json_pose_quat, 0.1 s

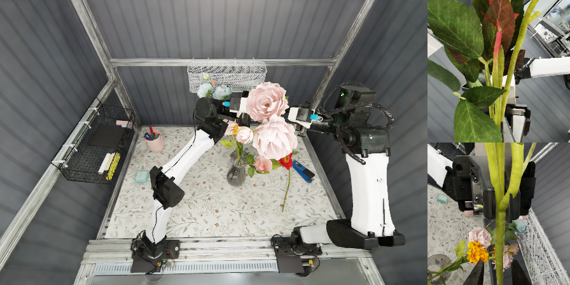R 282 -150 524, 45 88 -18, 68 -20 70, 28. L 243 -117 573, -45 -84 30, -72 15 -68, 5. Camera -123 56 894, 63 -1 -78, -2 -100 0
{"right": {"position": [0.282, -0.150, 0.524], "rotation": [0.098, -0.450, -0.624, -0.632], "gripper": 0.028}, "left": {"position": [0.243, -0.117, 0.573], "rotation": [0.479, 0.083, -0.586, 0.648], "gripper": 0.005}}

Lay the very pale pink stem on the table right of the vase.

{"right": {"position": [0.284, -0.150, 0.525], "rotation": [0.093, -0.449, -0.623, -0.634], "gripper": 0.022}, "left": {"position": [0.243, -0.118, 0.573], "gripper": 0.000}}
